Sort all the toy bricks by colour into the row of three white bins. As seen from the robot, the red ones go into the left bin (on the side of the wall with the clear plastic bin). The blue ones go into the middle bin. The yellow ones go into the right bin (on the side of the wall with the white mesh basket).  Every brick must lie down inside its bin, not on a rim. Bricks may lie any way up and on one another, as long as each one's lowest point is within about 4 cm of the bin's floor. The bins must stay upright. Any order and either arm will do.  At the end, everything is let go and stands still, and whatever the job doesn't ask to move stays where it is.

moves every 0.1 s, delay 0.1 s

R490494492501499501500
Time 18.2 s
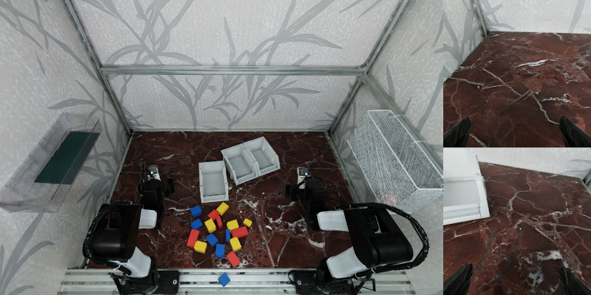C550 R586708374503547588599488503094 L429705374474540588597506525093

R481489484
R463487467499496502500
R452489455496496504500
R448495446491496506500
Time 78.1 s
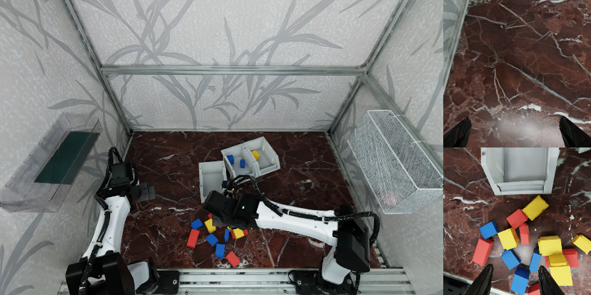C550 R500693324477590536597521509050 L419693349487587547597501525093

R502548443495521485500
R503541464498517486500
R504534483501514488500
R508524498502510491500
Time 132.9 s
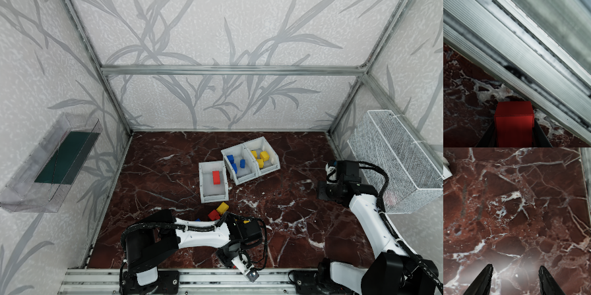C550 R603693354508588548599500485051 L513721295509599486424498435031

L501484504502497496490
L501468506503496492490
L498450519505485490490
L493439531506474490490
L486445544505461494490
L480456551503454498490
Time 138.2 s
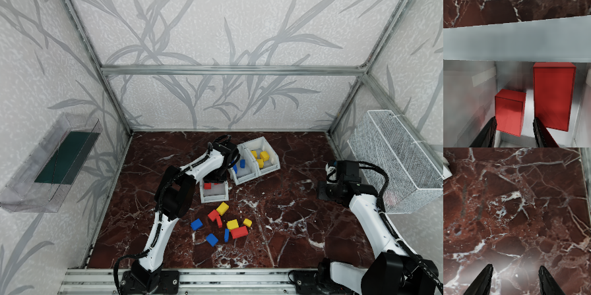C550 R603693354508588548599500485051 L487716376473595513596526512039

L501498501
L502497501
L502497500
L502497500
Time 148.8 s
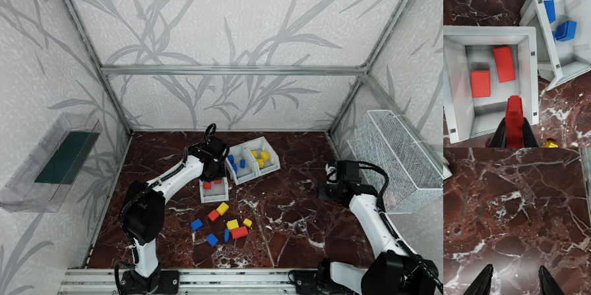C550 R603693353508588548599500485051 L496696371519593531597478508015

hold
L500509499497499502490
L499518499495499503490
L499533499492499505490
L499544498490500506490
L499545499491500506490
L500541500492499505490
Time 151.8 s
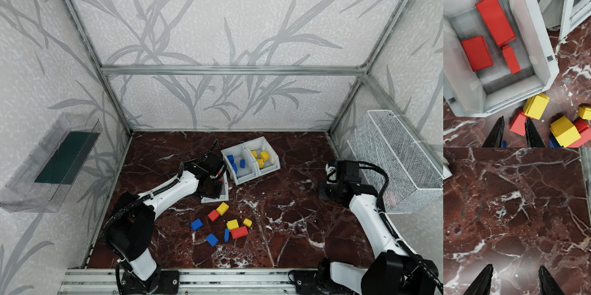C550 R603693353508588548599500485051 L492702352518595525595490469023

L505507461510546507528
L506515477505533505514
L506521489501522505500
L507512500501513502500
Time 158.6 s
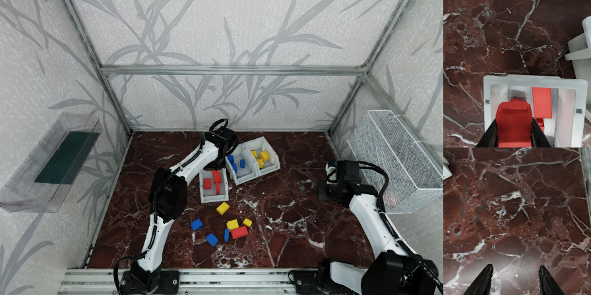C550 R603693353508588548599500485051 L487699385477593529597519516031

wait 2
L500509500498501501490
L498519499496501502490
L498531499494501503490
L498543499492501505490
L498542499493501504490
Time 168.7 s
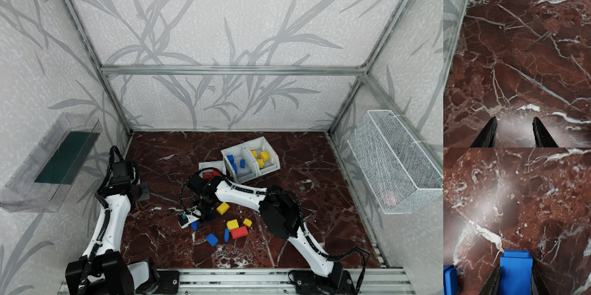C550 R475722328463588470440503580031 L420693350487587547597501525039

R519422527507519501490
R529420540507529498490
R537429549507537495490
R543447552505542492490
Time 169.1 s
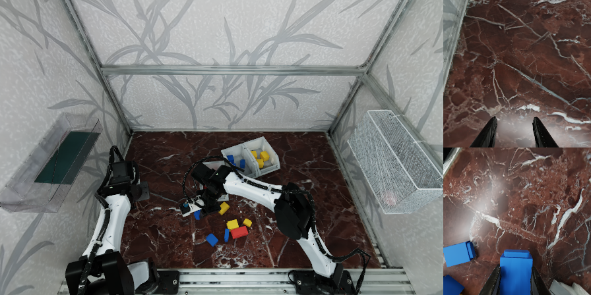C550 R481702338459590484459497591031 L420693350487587547597501525039

R547461551503545490490
R547468551503546490490
R548468553505548492490
R547475554506549493490
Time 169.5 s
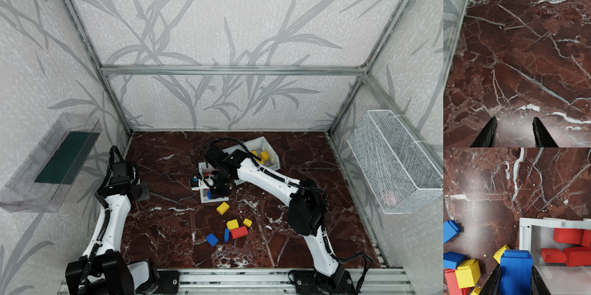C550 R493696352466594500495498600031 L420693350487587547597501525039

R547483555506550493490
R547484556508550495490
R546484557510551497490
R546490557511551498490
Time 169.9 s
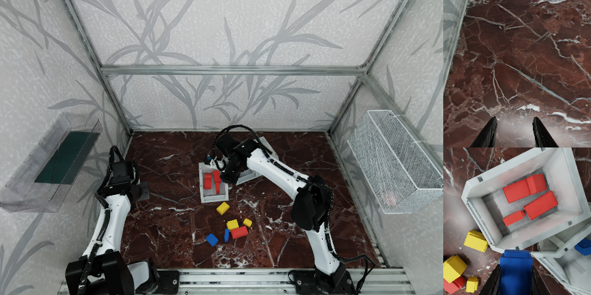C550 R507693369479596519541491591031 L420693350487587547597501525039

R545494557511551499490
R543502556512549499490
R542509556512547499490
R532515543509536499490
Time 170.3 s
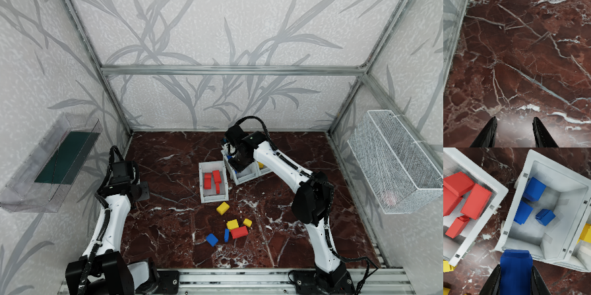C550 R521692385495594533577483561031 L420693350487587547597501525039

R521517532508526499490
R510509520507515500490
R503500515507509501490
R501495512506506501490
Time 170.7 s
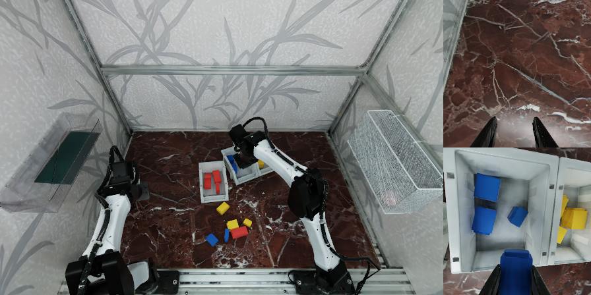C550 R528699392506593536589479541031 L420693350487587547597501525039

R500496510505504501490
R499496509505503501490
R499496508505503501490
R499496507504502501490
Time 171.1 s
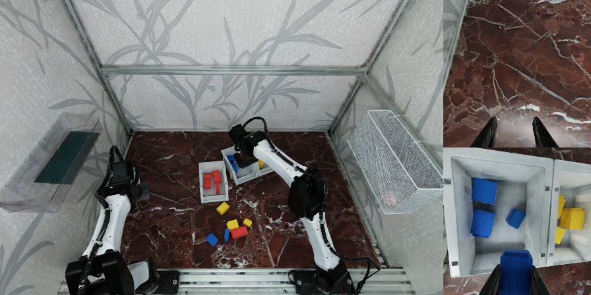C550 R528698393507593537590478538031 L420693350487587547597501525039

R500497505503502500490
R500498503
R500499502
hold
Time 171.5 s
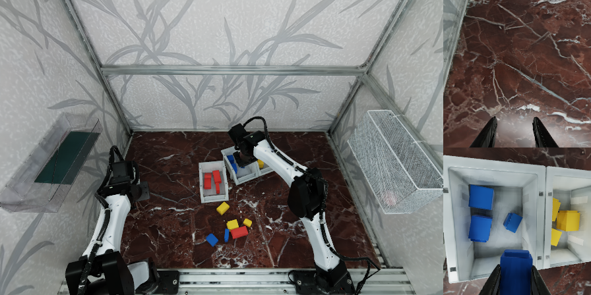C550 R528698395507592540591477536031 L420693350487587547597501525039

hold
hold
hold
hold
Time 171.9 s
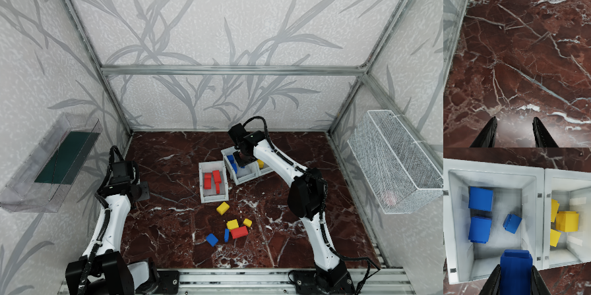C550 R528697395507591540591477535031 L420693350487587547597501525039

hold
R500512500498499499490
R501524500496499498490
R501540500493499496490
R501550499492499495490
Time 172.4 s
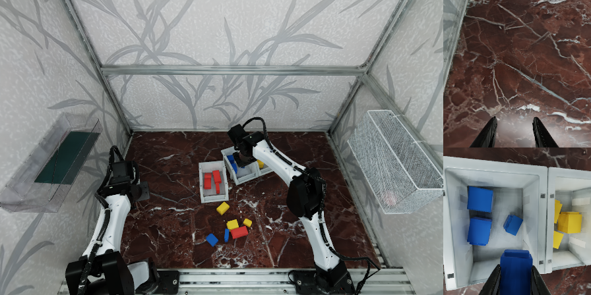C550 R528702396509592538590477536031 L420693350487587547597501525039

R501546498492499495490
R501534498494499497490
R500516498497499499514
R499503499499499500509
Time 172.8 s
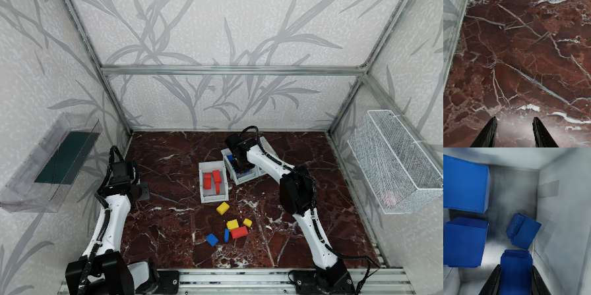C550 R528715395513594531589475538031 L420693350487587547597501525039

R500499499500499501507
hold
R501499498
R501500497
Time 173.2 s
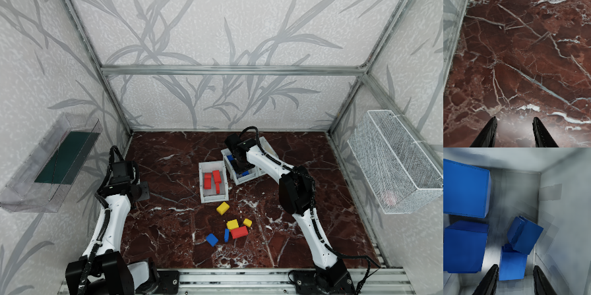C550 R528716396513594532589475537039 L420693350487587547597501525039

R502500496
R502500496
R501499497
R500496499
R500495500
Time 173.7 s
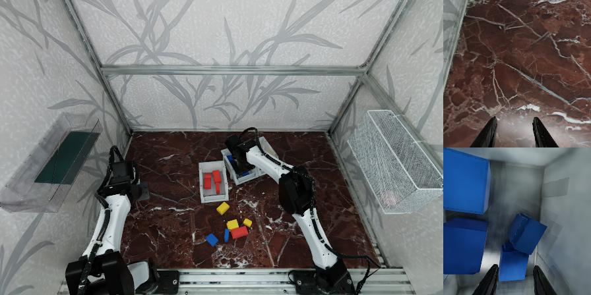C550 R528717395513594531589475538039 L420693350487587547597501525039

R500495500
R500495500
R500495500
R500495500
R500495500
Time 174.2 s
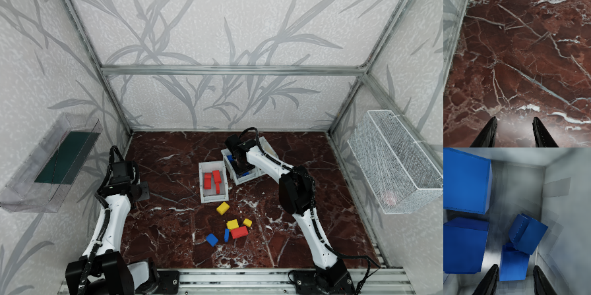C550 R528717395513594531589476538039 L420693350487587547597501525039

R501496500
R501498500
hold
hold
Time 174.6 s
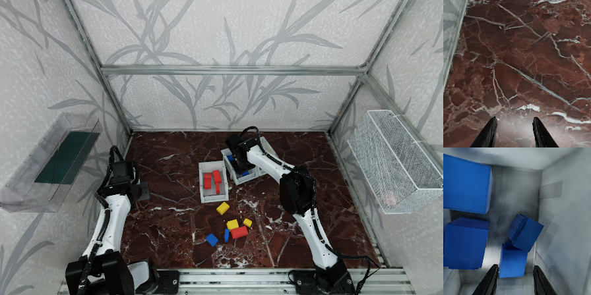C550 R528715395512594532589476538039 L420693350487587547597501525039

hold
R500502499
hold
R500502499
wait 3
R499481500503500501500
R499461501506500503500
R497439497509499506500
R496424494512499509500
R488430477511496510500
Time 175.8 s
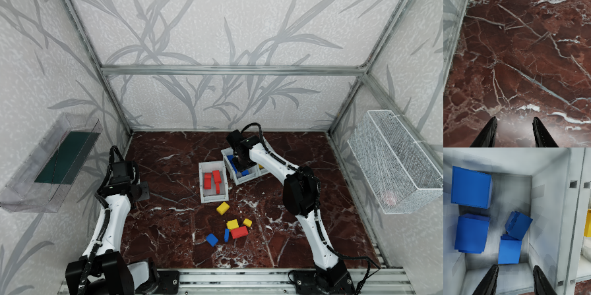C550 R529702395508592537590477537039 L420693350487587547597501525039

R481445461508494510500
R468470443503491510500
R457484435501489511500
R453496433499488511511
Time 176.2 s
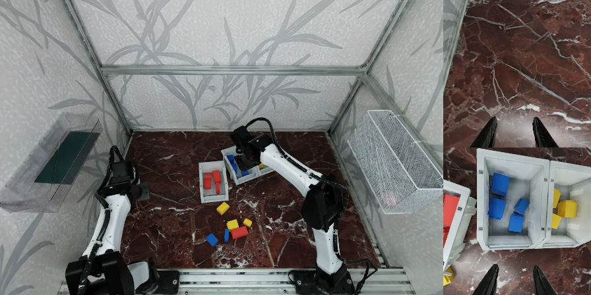C550 R526688380500591542589481542039 L420693350487587547597501525039

R453501434498489512511
R453505435496490512507
R453509434495490511500
R453512434494490510500
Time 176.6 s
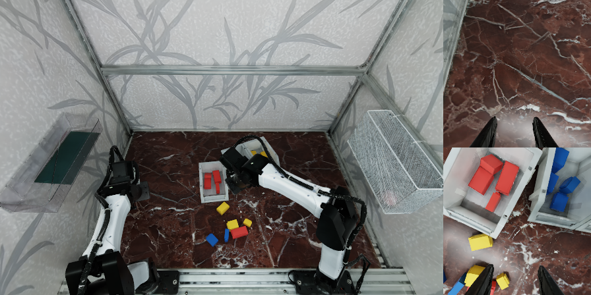C550 R514689356488593536582489556049 L420693350487587547597501525039

R454516433493491509500
R455526433491492506500
R456534433490492503500
R460537437490493501500
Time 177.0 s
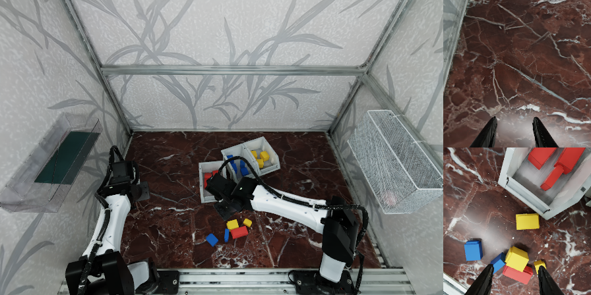C550 R502695333481595525574497567049 L420693350487587547597501525039

R463542441490494499500
R474544460492497497500
R482541476494499497500
R489529491497501498500
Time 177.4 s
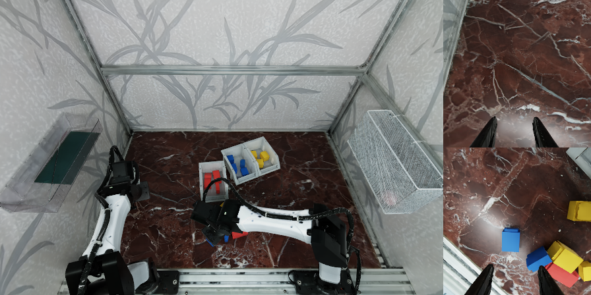C550 R493705314482597515567501574049 L420693350487587547597501525039

R491519496
R493513499
R494512499
R494512499
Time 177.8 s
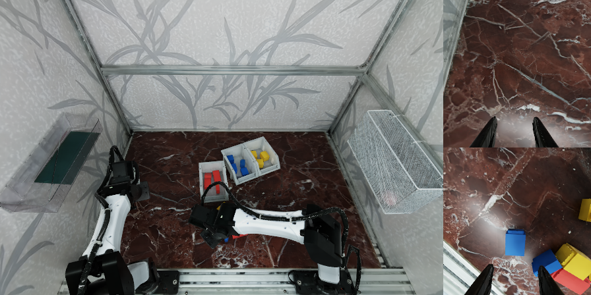C550 R493707314482597515568502573049 L420693350487587547597501525039

R495512499
R496511499
R497507499
R497503498
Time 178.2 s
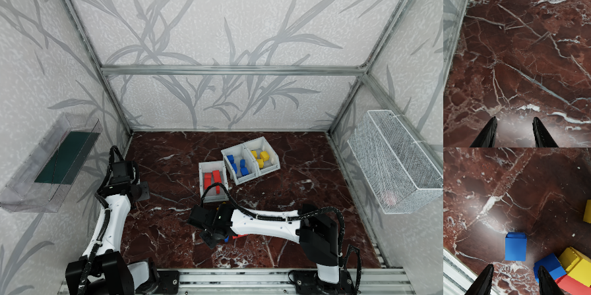C550 R492710314483597514569501572049 L420693350487587547597501525039

R498500498
R499500498
hold
hold
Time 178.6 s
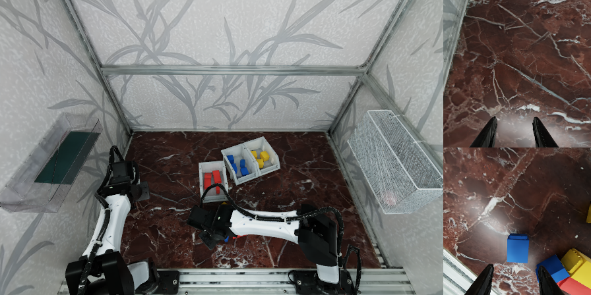C550 R491710314482597514569502572049 L420693350487587547597501525039

hold
R500508500499500498500
R500517500499500497500
R500525500498500495500
R499529501498500495500
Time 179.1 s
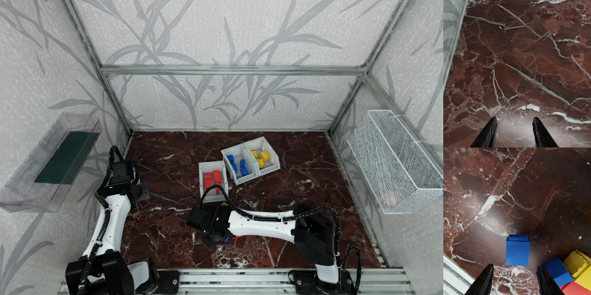C550 R491714314485598513569501572049 L420693350487587547597501525039

R499524501499500496500
R498518502499500498500
R497507502
R498501502
